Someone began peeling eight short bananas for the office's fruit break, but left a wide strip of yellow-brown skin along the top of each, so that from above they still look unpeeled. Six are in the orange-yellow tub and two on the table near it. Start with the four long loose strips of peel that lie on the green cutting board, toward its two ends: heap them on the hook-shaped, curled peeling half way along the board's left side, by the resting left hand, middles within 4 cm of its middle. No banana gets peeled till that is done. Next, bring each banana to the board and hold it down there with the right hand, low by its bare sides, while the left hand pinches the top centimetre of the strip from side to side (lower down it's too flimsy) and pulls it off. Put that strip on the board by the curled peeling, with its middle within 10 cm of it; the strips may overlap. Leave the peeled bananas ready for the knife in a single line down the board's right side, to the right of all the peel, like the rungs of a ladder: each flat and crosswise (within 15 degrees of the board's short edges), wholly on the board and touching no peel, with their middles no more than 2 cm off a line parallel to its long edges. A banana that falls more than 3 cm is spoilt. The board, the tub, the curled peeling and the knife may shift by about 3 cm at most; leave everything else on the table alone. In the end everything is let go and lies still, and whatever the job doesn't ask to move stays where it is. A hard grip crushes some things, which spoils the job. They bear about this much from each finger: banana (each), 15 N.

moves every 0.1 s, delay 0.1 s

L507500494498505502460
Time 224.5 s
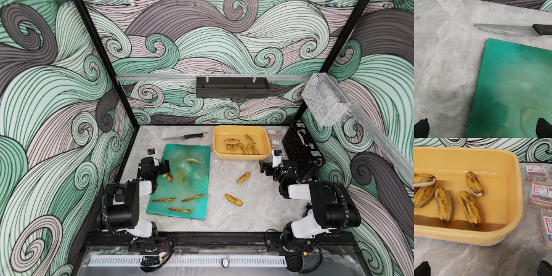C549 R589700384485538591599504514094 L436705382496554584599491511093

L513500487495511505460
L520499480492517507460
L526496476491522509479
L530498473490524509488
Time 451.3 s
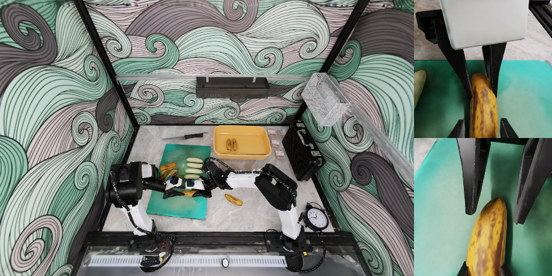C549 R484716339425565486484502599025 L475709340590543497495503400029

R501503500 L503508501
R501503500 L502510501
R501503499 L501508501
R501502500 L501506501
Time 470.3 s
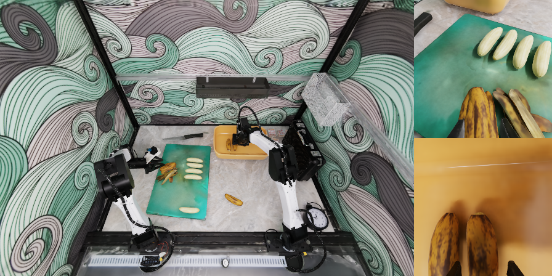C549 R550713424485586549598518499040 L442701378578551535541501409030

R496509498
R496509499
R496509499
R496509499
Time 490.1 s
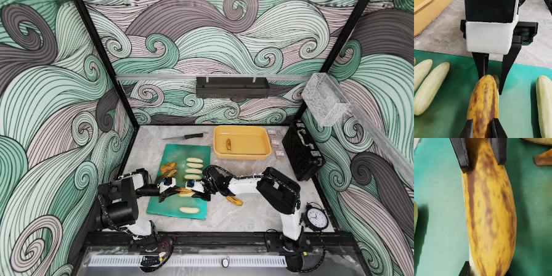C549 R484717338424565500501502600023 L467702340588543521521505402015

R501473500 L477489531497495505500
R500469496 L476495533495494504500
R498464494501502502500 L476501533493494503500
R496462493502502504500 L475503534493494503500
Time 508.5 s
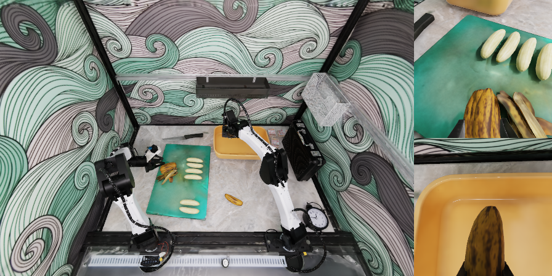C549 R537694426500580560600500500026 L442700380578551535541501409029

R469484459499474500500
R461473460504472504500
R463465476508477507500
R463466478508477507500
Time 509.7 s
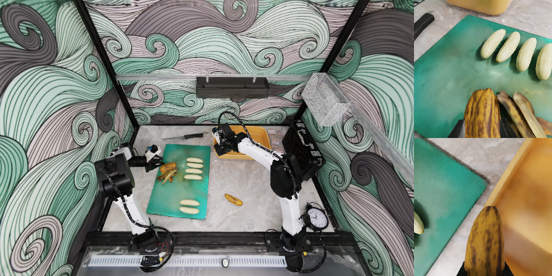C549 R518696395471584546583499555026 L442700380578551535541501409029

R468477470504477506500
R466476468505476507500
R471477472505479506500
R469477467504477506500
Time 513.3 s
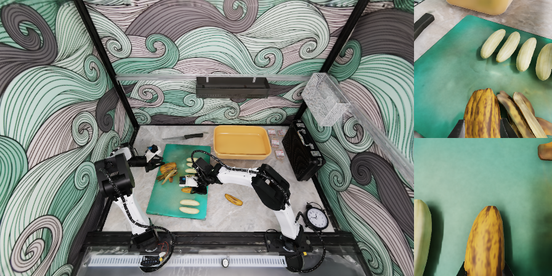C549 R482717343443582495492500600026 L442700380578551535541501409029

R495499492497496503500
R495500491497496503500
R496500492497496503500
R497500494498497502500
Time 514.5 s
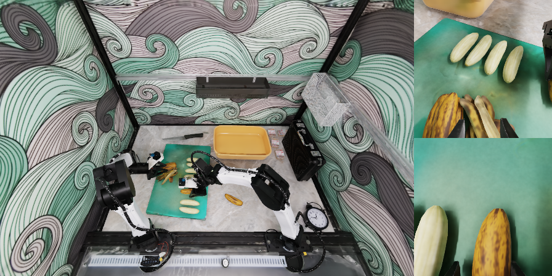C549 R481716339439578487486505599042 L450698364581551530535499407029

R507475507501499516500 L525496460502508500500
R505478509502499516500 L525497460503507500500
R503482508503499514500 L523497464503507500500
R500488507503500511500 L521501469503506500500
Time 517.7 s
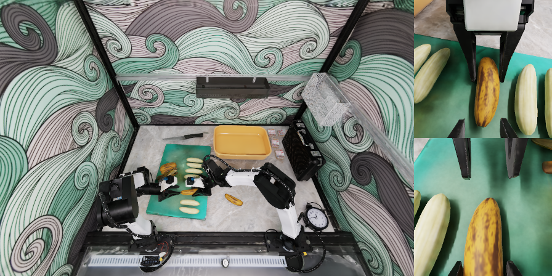C549 R484717341426566486484503599037 L468707341585550518520501402029

R500499500500500500495
R500499500500500500495
R500499500500500500495
R500499500500500500495
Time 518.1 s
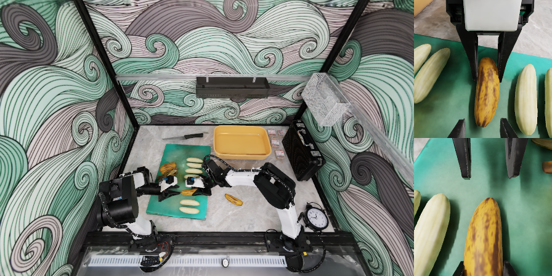C549 R484717341426566486484503599029 L468707341585550518520501402029

R500499500500500500495
R500499500500500500495
hold
hold
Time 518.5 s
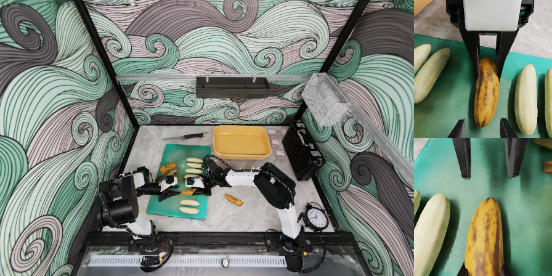C549 R484717341426566486484503599025 L468707341585550518520501402029

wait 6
R500500500 L507501501500503498500
R500501500 L515502501501507496500
L520503501501509494500
L520504503501509493500
L516502507503508493500
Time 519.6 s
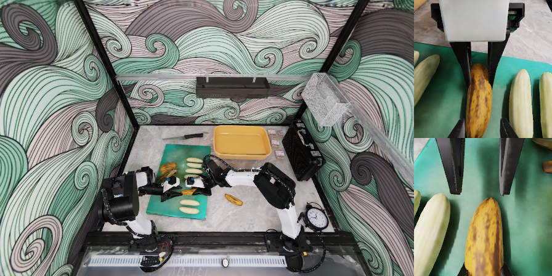C549 R484717341426566486484503599024 L473708339588546510512498401029

L510500509504505495500
L506501509504503497500
L505504507504501498500
L505506506503501498500
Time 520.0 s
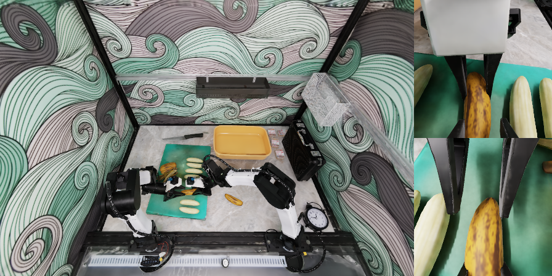C549 R484717341426566486484503599024 L475708340590543508509501400029

L505509505
L504511503
L504511502
L503508501
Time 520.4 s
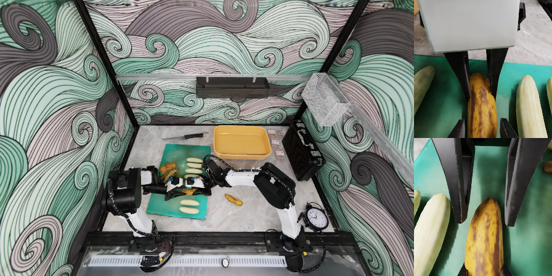C549 R484717341426566486484503599024 L476710341590543508508503400029

L502505501
L502504501499500499495
L502503501498500499495
L502504500498500499495
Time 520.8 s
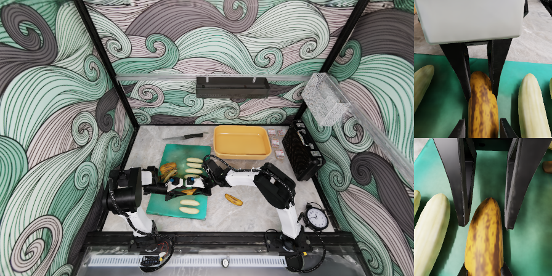C549 R484717341426566486484503599024 L476711341590543509508504400026

L502503500498501499495
L501503500498501499495
L501501501499500499495
L500499502500500500495
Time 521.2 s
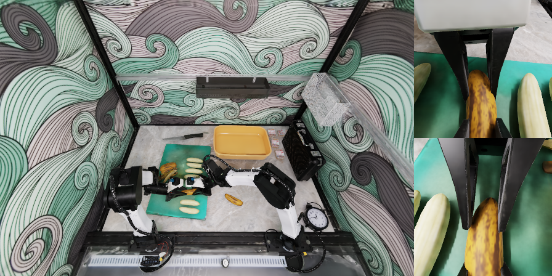C549 R484717341426566486484503599024 L476712341590542507508500400020

L500498502501500500495
L500498502501500500495
L500499501501500500495
L500499501501500500495
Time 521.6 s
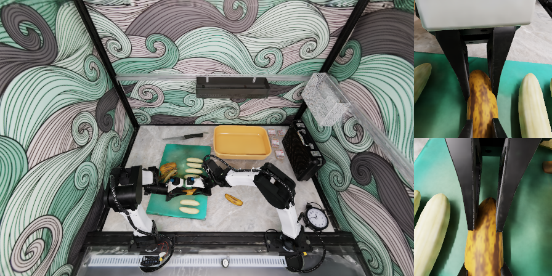C549 R484717341426566486484503599024 L476712341590542508508501400015

L500499501501500500495
L500499501501500500495
L500499501501500500508
hold
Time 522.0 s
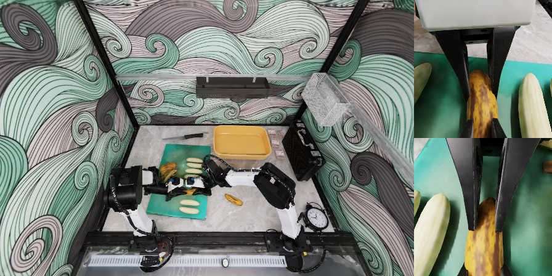C549 R484717341426566486484503599024 L476712341590542508508501400014

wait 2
R500502500 L500496500
R500503500 L500492500
R500503500 L499489500
R500503499 L499488500
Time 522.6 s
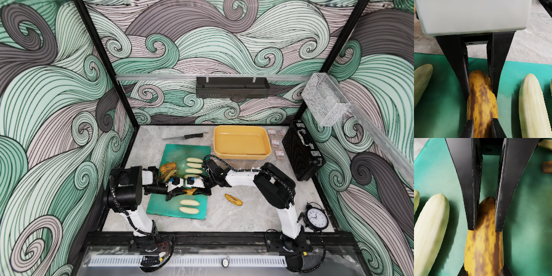C549 R484717342426565487484502599024 L476711342590542508508503400014

R501503499 L496487498
R501503498 L492486496
R501503498 L483486493497494502500
R501503498 L475486491497489504500
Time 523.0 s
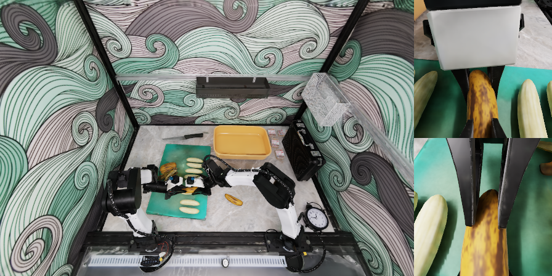C549 R484717342425565487484502599024 L475707342590542509509503400014

R502498498 L471486496497487505500
R502493498 L471489500495488506500
R503490499 L471494512494491506500
R503486500 L471495523494493506500
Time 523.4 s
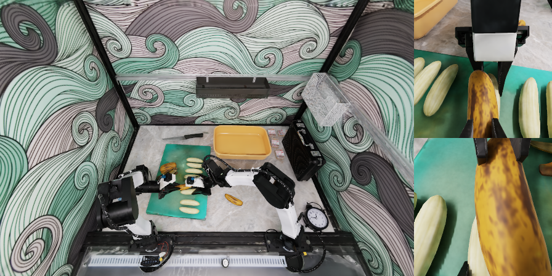C549 R484717342425565487484501599024 L466700344587543522523504403014

R503484501 L473496527495494505500
R503483506499504499500 L473504528494494504500
R503481512499508500500 L473508527492494504500
R504480517500511500500 L473510528492494504500
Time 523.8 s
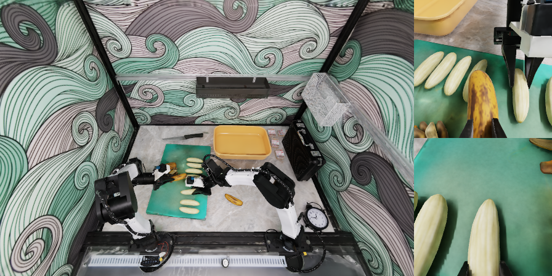C549 R484717342426566486485503599024 L459697356585545528529506404014

R504480523501514500500 L472510530493493504500
R504480527502516501500 L471510531493493504500
R504480528502516501500 L471511531493493503500
R503482526503514502500 L471515531493492503500
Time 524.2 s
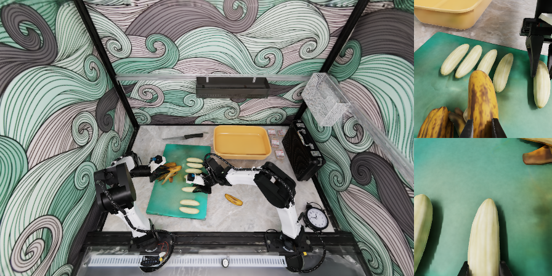C549 R485717347426567493496506600024 L451697367582546533534506406014

R502484522503512502500 L473519527492492503500
R501485518503510502500 L477520521493493503500
R500487513503507502500 L482525515494495504500
R500489511503505502500 L486528509496497504500
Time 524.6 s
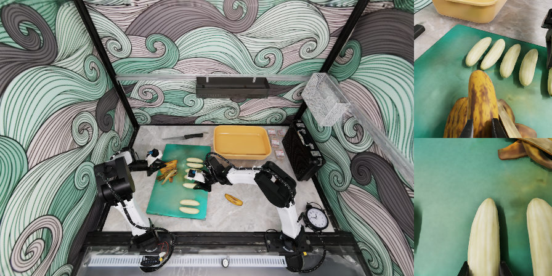C549 R486717350426568499504506600024 L446699375580547536539503408014

R500491510503504502500 L488529506496498504500
R500492509503503502500 L489526504497498504500
R500493509503503502500 L490523503497498504500
R500494508503503502500 L490521502498498504500
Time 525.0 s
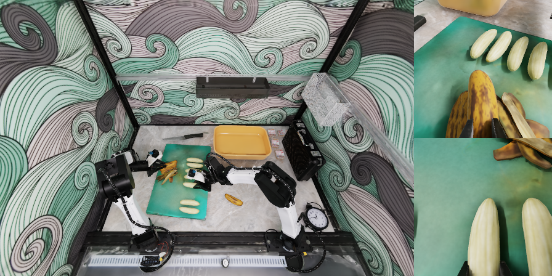C549 R486717351426567500505505600024 L445704377580548536540502408014

R500495507502503502500 L491523500497498503500
R500496507502503502500 L492525498496499503500
R500497507502502501500 L493525497496499503500
R501498506 L494524496496499503500
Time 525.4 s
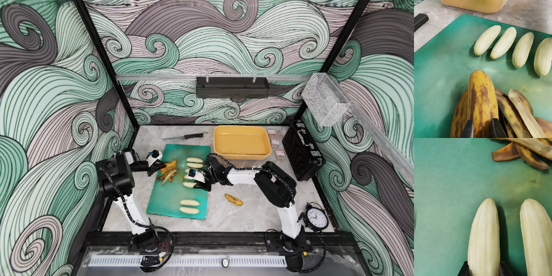C549 R486717351425566501505504600024 L444706377580548537540503408014

R501498506 L494520496496499503500
R501497506 L494519495496499503500
R501497506 L494518494495499503500
R501498506 L494517494495499503500
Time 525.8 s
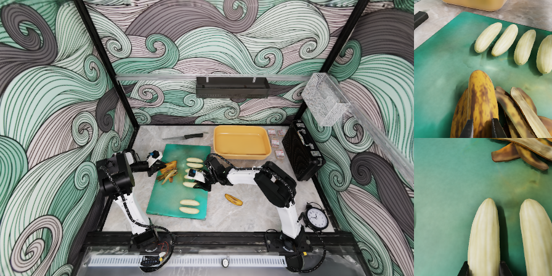C549 R486717351425566501505504600024 L444707378580548537540504408014

R501497506 L495517494495499503500
R501498506 L495517494495499502500
R500498504 L495515495496499502500
R500498502 L497510496497499502500
R499498501 L498504499
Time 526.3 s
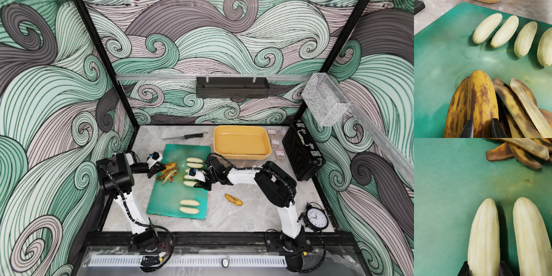C549 R486717353425566503507503600024 L443711376579551536541500409014

R499498500
R499498500 L500498501
R499498500 L501498501
R499498500 L500498501
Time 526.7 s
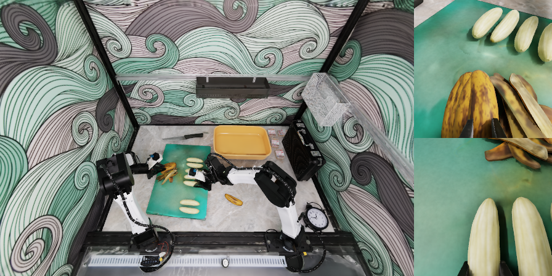C549 R486717353425566503507503600024 L442712376578552535541500409014

R499498500 L501498501
R499498500 L501498500
R499498500 L501498500
R499498500 L500498500
R499498500 L500498500
R499498500 L500498500
R499498500 L500498500
R499498500 L500498500
R499498500 L500498500
R499498500 L500498500
R499498500 L500498500
L501498500
R499498500500500501509 L501498500501500499516
R499498500500500501509 L500498500501500499516
R499498500500500501506 L500498500501500500511
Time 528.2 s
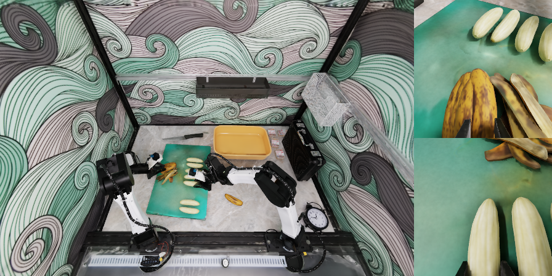C549 R486717353425566504507503600032 L442712376578552536541501409029

hold
hold
hold
R500491499 L500493500
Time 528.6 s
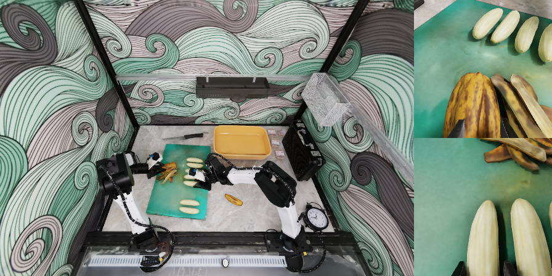C549 R486716353425566504507502600033 L442711376578552536541501409029

R500482499 L501487500
R500471499 L501478500
R499460500 L500472501
R504449498502501500507 L499472502
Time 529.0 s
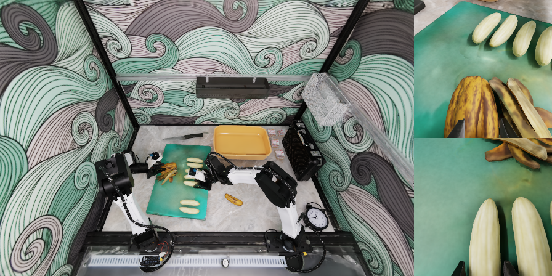C549 R486713353425567503507503600033 L443707376578552536541502409030

R511446495502503499507 L499474502
R513459493501503497500 L500482501
R524475488502506495500 L501489500
R534491484502508493500 L500494501
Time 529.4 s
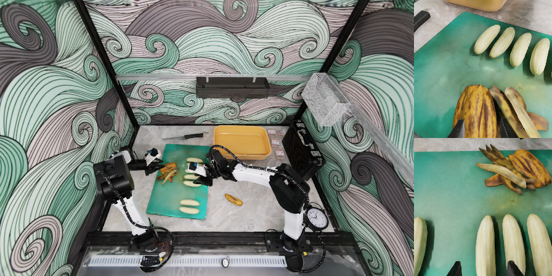C549 R488698352424565507509500600039 L442701376578552536541502409030

R544499478502511491500 L500495502
R535500484502509492500 L499495503
R532498486504509493500 L499495503
R534500484505509493500 L499496503
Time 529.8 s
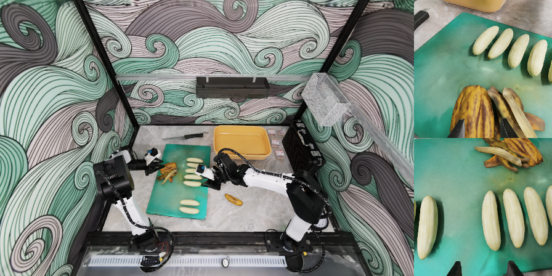C549 R499697347429569514518498598039 L442701376578552536541501409030

R542504478505511492500 L500498502
R532500484504509493500
R531499486505509494500
R535501486505510493500
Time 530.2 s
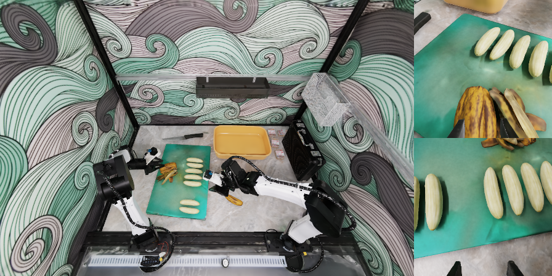C549 R509696342433571523525493596039 L442700376578552536541501409030

R544506479504511491500
R534503484504509492500
R534503486504510492500
R538506485504511491500
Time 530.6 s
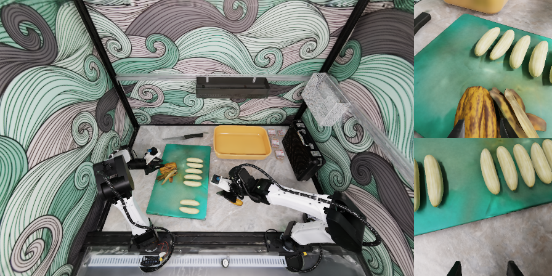C549 R520696335439573532533487593039 L442700376578552536541502409030

R547509479504512490500
R537506485503510492500
R534512489503509492500
R531519493502509492500
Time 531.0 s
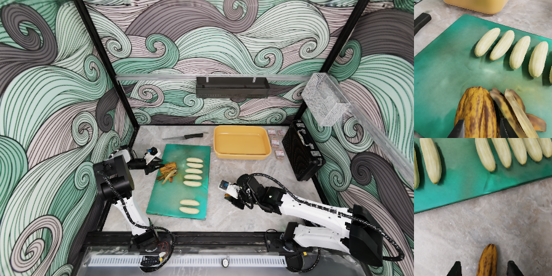C549 R528696331444573538539483590039 L442700377578551536541502409030

R532524491502508491500
R528519493502507493500
R520511497503506495500
R514511500502504496500
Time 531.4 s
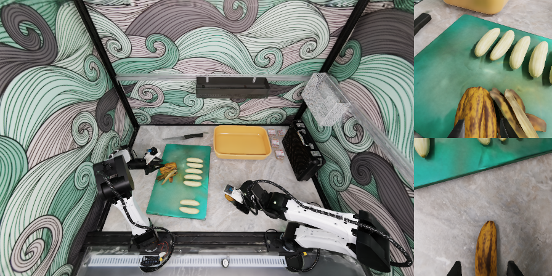C549 R536701328450576542543480588039 L442700377578551536541502409030

R511513501502503496500
R509514501501502497500
R507513503502502497500
R505511504502501498500
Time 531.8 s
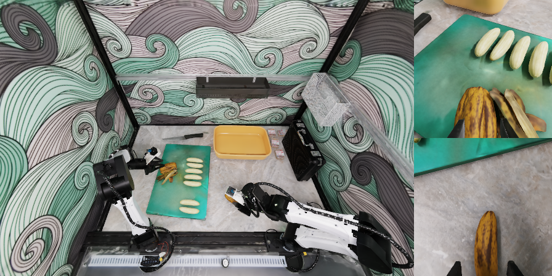C549 R538705328452577542544479588039 L442700377578551536541501409030

R504511504502501498500
R505510504502501498500
R504508504
R503505503
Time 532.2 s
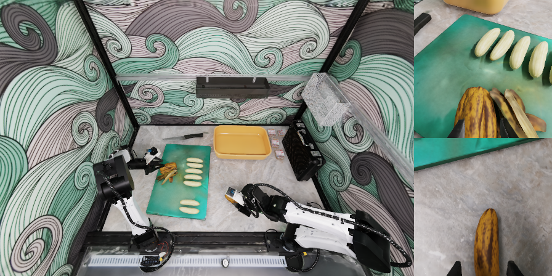C549 R538707328453577542545479587039 L442700377578551536541501409030

R503504502
R504504501
R504504501
R504504501
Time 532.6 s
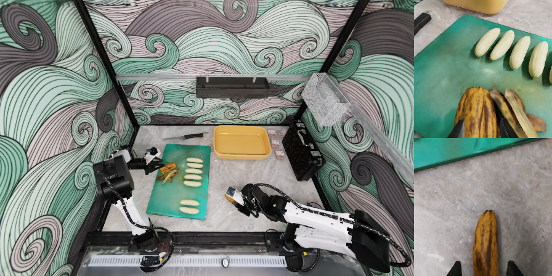C549 R538707328452577543545479587039 L442700377578551536541501409030

R504503501
R503502501
R502501501
hold
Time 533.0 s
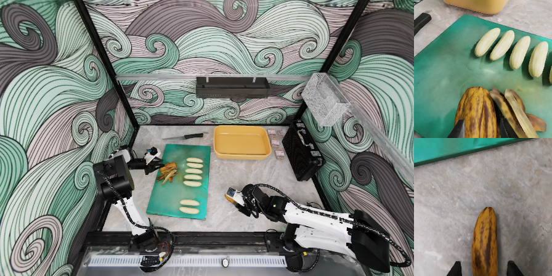C549 R539708329454577544544478587039 L442700377578551536541501409030

hold
hold
hold
R499503501
R499506501
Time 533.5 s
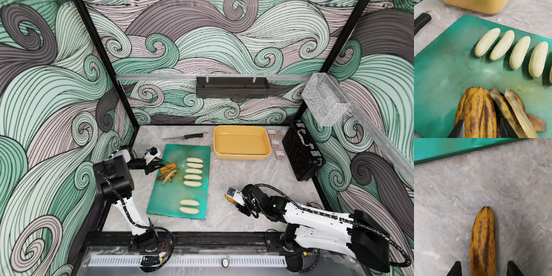C549 R539708329454577544545477587039 L442700377578551536541501409030

R498507502
R498507502
R497506503
R497505503
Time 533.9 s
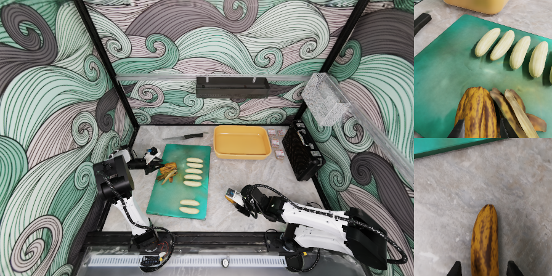C549 R539711329455578544544477587039 L442700377578551536541502409030

R498505503
R498505503
R498505503
R498506502
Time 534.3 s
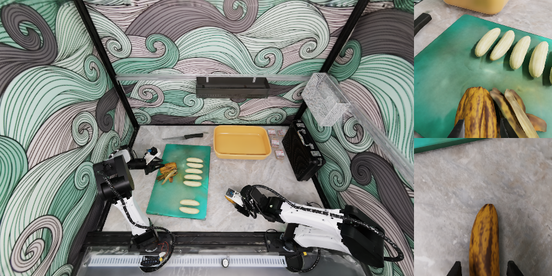C549 R539713330455578544545477586039 L442700377578551536541502409030

R498506502
R498505502
R498506502
R497506502
